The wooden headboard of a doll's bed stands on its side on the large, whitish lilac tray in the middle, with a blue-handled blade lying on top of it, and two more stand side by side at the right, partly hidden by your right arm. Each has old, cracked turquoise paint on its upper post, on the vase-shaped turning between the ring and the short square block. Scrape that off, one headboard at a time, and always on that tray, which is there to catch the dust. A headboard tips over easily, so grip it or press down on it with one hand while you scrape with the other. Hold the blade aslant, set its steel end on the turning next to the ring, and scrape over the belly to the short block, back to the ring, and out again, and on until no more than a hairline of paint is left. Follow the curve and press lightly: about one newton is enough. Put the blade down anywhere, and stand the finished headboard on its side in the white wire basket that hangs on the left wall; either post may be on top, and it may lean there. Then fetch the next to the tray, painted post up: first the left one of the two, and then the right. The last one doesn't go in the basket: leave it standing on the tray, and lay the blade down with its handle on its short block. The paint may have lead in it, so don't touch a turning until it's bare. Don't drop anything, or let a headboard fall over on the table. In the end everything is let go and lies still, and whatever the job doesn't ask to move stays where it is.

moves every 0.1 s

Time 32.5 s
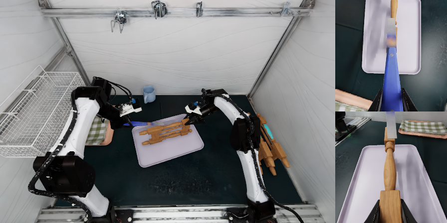C550 R523669367414546476473499596026 L460642346547587516534499406026

L524484497505497489500
L519487498504496491500
L516489499503496492500
L515491498503496493500
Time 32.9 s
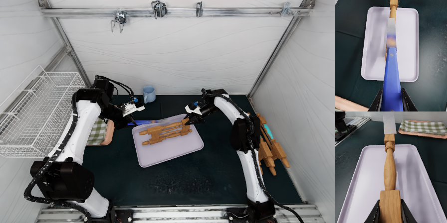C550 R523669367414546476473499596026 L464640346551583520536500407026

L515491498503496493500
L515490498504497493500
L511490498503497494500
L508491499503498495500
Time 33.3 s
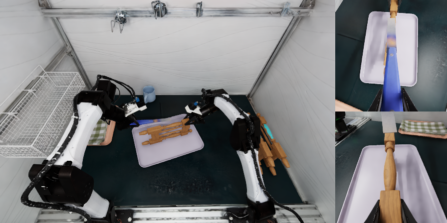C550 R523669367414546476473499596026 L467639346553582522539500408026

L506493499502499495500
L506494498502499496500
L505494498502499496500
L505494498502499496500
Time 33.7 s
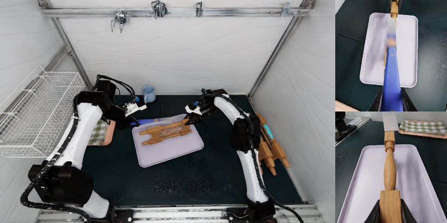C550 R523669367414546476473499596026 L467639346554581523540499408026

L504494498502500497500
L503495499
L502498500
hold
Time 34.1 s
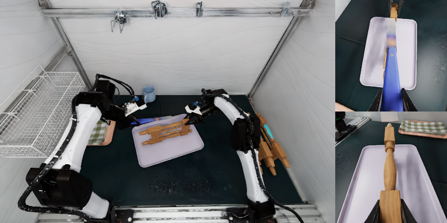C550 R523669367414546476473499596026 L468637345556579524540500408026

hold
hold
hold
R500501500500500499533 L500501499500500500490
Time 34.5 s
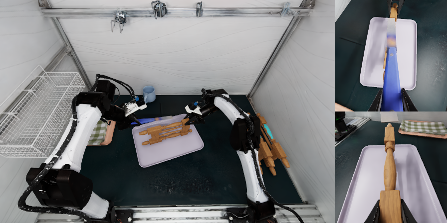C550 R524670367416548476472499596032 L468638345556579524540500408026

R500501500500500499533
R498495500499501503521
R496488501498501507500
R495486500498501507500
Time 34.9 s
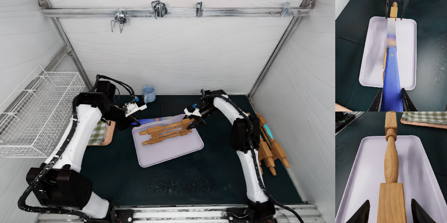C550 R525673367419553476471500596058 L468638345556579524540500408026

R496486500498501507500
R496486500498501507500
R496487500498501506500
R500477501498506505500
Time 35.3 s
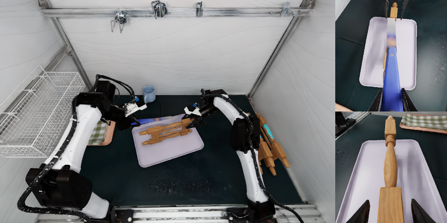C550 R524671367417550476472500596058 L468638345556579524540500408026

R505469503499510503500
R515461500500517501500
R523447501504521501500
R520449504508518501500
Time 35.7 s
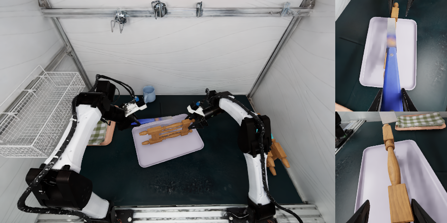C550 R528665364414548484486508599058 L468638345556579524540500408026

R524458504509519501500 L512503501501497500490
R528475497506520499500 L524505501502493499490
R526489493502517498500 L525505502502493499490
R528485498505517497500 L527505506503489499490
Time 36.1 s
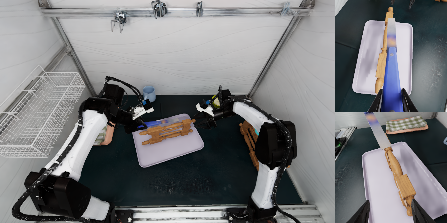C550 R535658360412548498503509600058 L477639342558578524540499408026

R528483500508517496500 L529506512505485499490
R531485494507519495500 L534510513505482499490
R524487498507515496500 L524505514505485500490
R524486500507515495500 L523502519506483499490
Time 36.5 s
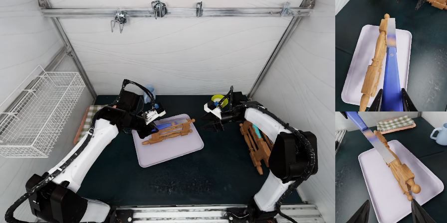C550 R542655357414549511518509598058 L489643341557577530548499412026

R526488500506515495500 L525502520507482499490
R532491494504518494500 L532506518507481499490
R526490496506515495500 L526503515506485499490
R526488496506515495500 L524501519507482498490
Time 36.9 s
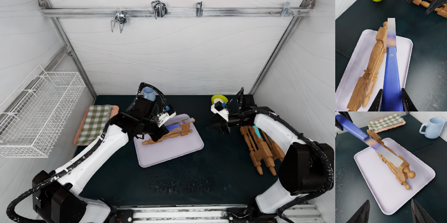C550 R550653354417551522531510595058 L500645341555575537556500417026

R527489496506516495500 L526503521508481498490
R533491493505518494500 L533507520508480498490
R527492496505515494500 L527508517506484499490
R526491496505515494500 L526509521506482499490
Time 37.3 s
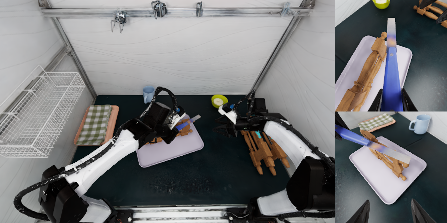C550 R557651350421553532544510589058 L511646341552572545564501423026

R528494495505516494500 L527509522506480499490
R534497491504518494500 L534510522507479498490
R528495495505515494500 L528506519507483498490
R527494495505515494500 L528499521508482497490
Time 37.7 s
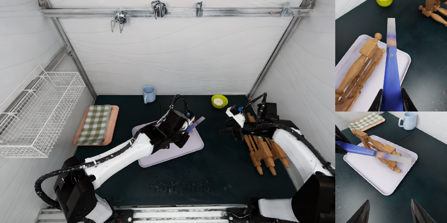C550 R564650347427555542555510583058 L522653340546573550572502431026

R529497494504516494500 L531493524510481496490
R535500490503519494500 L539494524511479495490
R528498494504515494500 L530496520509483496490
R527499493503515493500 L528500519508482497490
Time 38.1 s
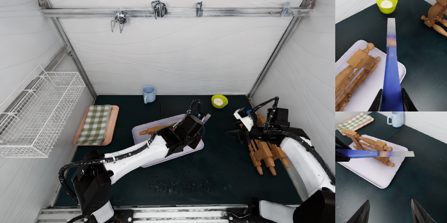C550 R571649343435556551566509574058 L533654341542570558579502439026

R529501492502516493500 L529499520509481497490
R535504488501519493500 L536499522510479496490
R528503490502515494500 L528500517509483497490
R528503490502515494500 L527504515508483498490
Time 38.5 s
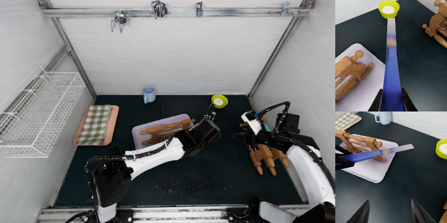C550 R579649340444558559576508564058 L545656343537566565586502448026

R529505489501515494500 L526505517508481498490
R535506487501518493500 L533507519509480497490
R527503490501514493500 L521509515507483499490
R527503490501515493500 L518517511506484501490
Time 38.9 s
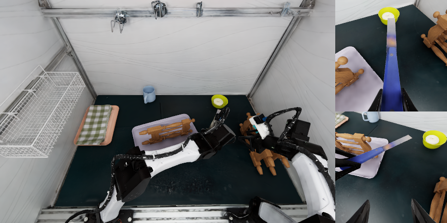C550 R586650337453559566584508553058 L557659344533562571591500458026

R530505489500516494500 L518520512506484501490
R536507485500519494500 L525523514507483500490
R528505489501515494500 L516522512506486502490
R527505488500514493500 L510529509505488503490
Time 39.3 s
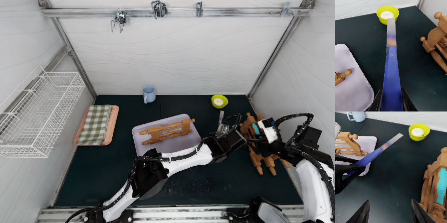C550 R594651333464561571591507540058 L566665345528561574594499466026

R529505488500515493500 L505533510505489503490
R536506485500518493500 L509537512506489502490
R528506488500514493500 L506531512506491502490
R528506487500514493500 L506534510506493502490
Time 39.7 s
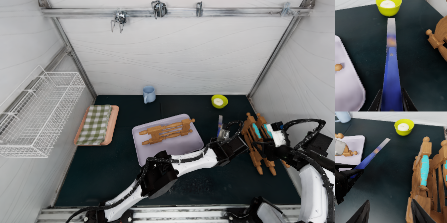C550 R602652329475562574596507527058 L569677345523562575595501470026

R530506486499515492500 L505533509507494501490
R534506484499517492500 L506534511507494500490
R527504488499513492500 L503530510506494501490
R525505488499512492500 L500529510506494502490
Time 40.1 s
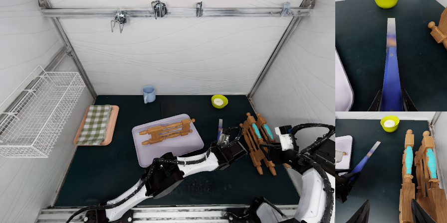C550 R609653326486564576599506514058 L572686346523561576596500471026

R524506488499512492500 L499524510506494501490
R526506488499512492500 L499520510507494500490
R522504489499511492500 L498520509506494501490
R517503493500507493500 L496520508506494502490
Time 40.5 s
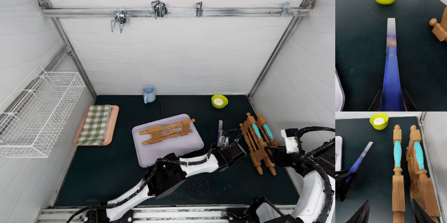C550 R615654323493565576600505504058 L573690346524560576596499471026

R512503495500505493500 L494521508505495503490
R509503497500503493500 L494520508505495503490
R507503498500503493500 L493520508505495503490
R507502498500502493500 L492522508505495504490
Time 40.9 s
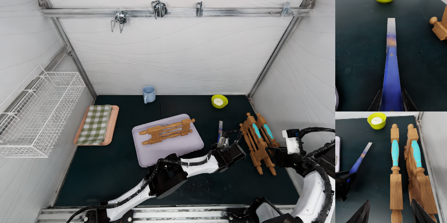C550 R615654322495565576600505502058 L574692346525559577596498471026

R508502498500502493500 L491524507505495504490
R508500499501502493500 L490522507505495505490
R507499500501502494500 L490518507504495505490
R505499501501501496500 L490515507505495505490
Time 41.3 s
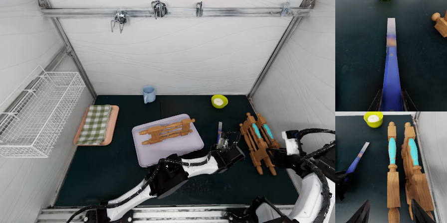C550 R617655322499565576600501500058 L574694346524560577596498471026

R503498501 L491513507505495504490
R502499501 L491513507505495504490
L490513507505495505490
L490513506504495505490
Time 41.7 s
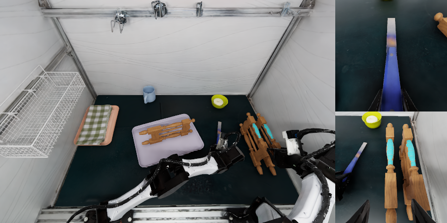C550 R617654322501565576600499500058 L573696347522558578596500473026

L492509504503496504490
L495502503502498502490
L497500502
hold
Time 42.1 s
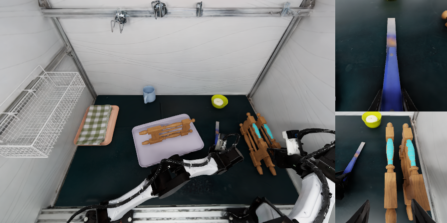C550 R617655322501565576600499500058 L572697348519557580597502476026

hold
hold
hold
L500501500500500500532
L500500500500500500532
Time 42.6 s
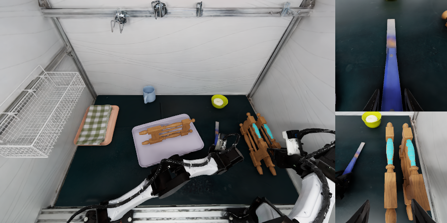C550 R618655322501565576600499500058 L572697348519557580597502476046

L500501499500500500521
hold
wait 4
L495487499500502500500
L490473497500503500500
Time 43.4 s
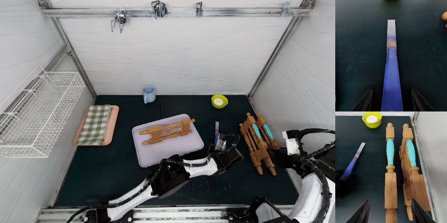C550 R617655322500565576600499500058 L571697348519556581597502476057

L483451494500506500500
L481430491501508498500
L479412493502511494500
L489423499503508492500
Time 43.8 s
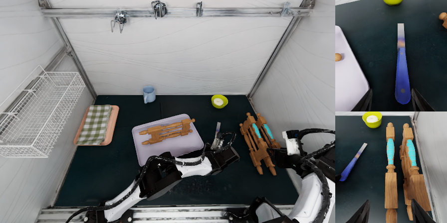C550 R617655322500565576600500500058 L563685344522558579595506469057

L486424501504509491500
L477435500504513491500
L461440495503517493500
L460439498505518491500
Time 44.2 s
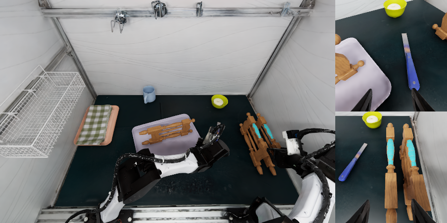C550 R617655322500565576600499500058 L550672343530557577592505461057

L469437502506518487500
L475445500507518487500
L487460498506516490500
L485467497505516491500
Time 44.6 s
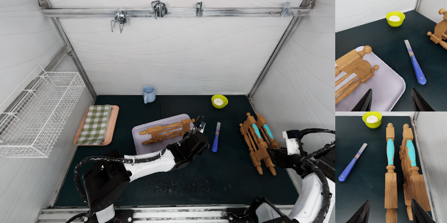C550 R617655322500565576600499500058 L538662343542552574587501450057

L480468497506518490500
L470468497506519489500
L479465498507516489500
L483462498508517488500
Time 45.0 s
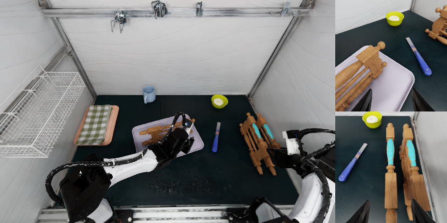C550 R617655322500565576600499500058 L526661344551550570581499442057

L482464496508519489500
L473468493508521489500
L479468496507517490500
L482468495508518490500
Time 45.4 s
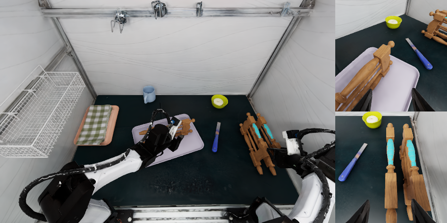C550 R617655322500565576600499500058 L514658345560546565575497434057

L481470494509520490500
L473474493509522490500
L478474495508518491500
L482473494509520491500
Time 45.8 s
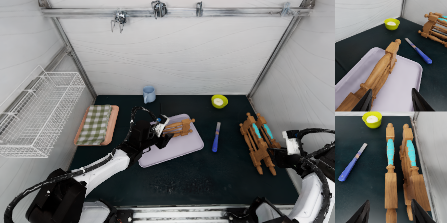C550 R617655322500565576600499500058 L502657347568542560567495426057

L481474493510523491500
L473478493510524491500
L479478493510520492500
L483481491510522492500
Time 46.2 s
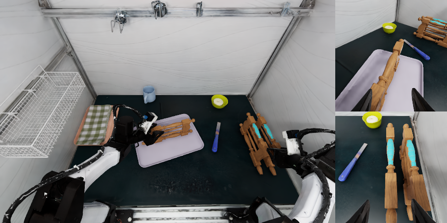C550 R617655322500565576600499500058 L491656349577536553558495419057

L481485492509523493500
L475489495509522493500
L478487497508519493500
L487482495509519493500
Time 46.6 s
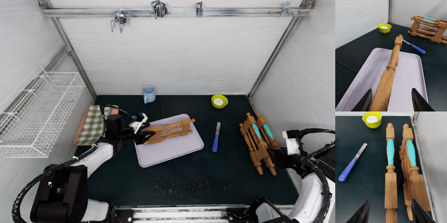C550 R617655322500565576600499500058 L481658350584532544548495412057

L491480495509518494500
L491482495508516494500
L491484495507514495500
L494485494505513495500
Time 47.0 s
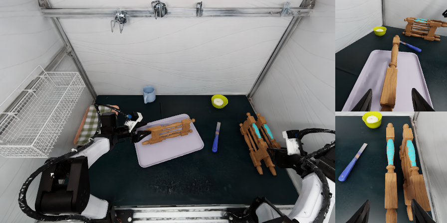C550 R617655322500565576600499500058 L477658351588528537539497408057

L496485494505511495500
L496485495505510495500
L495486495504509495500
L494485497504509495500
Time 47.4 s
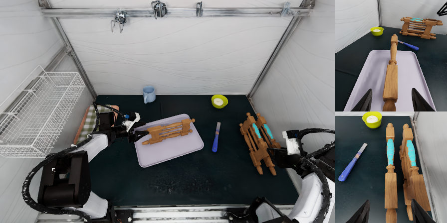C550 R617655322500565576600499500058 L474658352590528533535499406057

L495484496504508495500
L499484495504507495500
L502484494503506495500
L503484495503505495500
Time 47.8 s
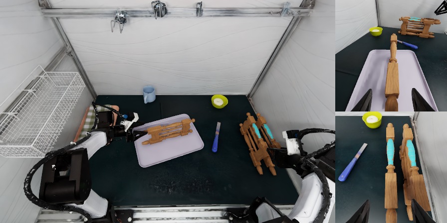C550 R617655322500565576600499500058 L473659351591527531532499405057

L502484496502505495500
L502483496502505495500
L502485497502504495500
L501490497502503496500
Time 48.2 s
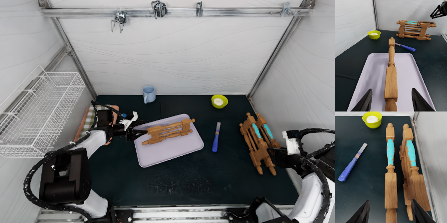C550 R617655322500565576600499500058 L473656351593524528529500404057

L501495497
L500497499
hold
hold
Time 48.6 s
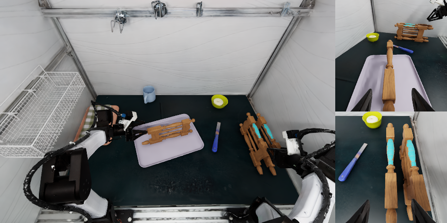C550 R617655322500565576600499500058 L473655350594522527528500404057

hold
hold
L505509502
L509518504
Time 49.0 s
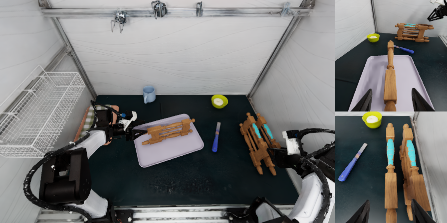C550 R617655322500565576600499500058 L473655351594521528528502404057

L509518503
L510523505
L511522506
L511523506
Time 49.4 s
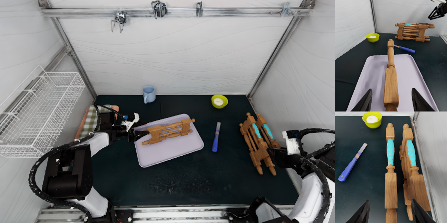C550 R617655322500565576600499500058 L476659352594520527527502404057

L509521504498499502500
L507518505498499502500
L506516504
L507517503498499502500
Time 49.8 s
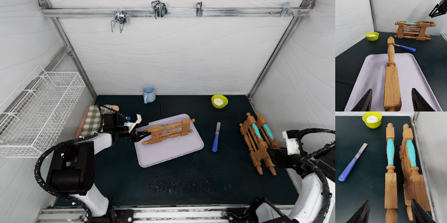C550 R617655322500565576600499500058 L477662353594520527527502404057

L507517503498499502500
L507518502497499502500
L507519502497498502500
L506517501497498502500
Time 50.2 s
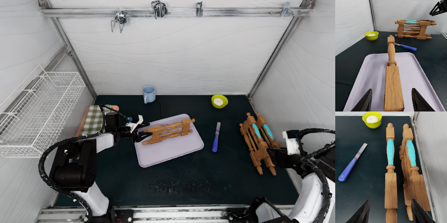C550 R617655322500565576600499500058 L479665354594520526526502404057

L504514501497498502500
L503511501497498502500
L502510501497499502500
L502510500497499502500
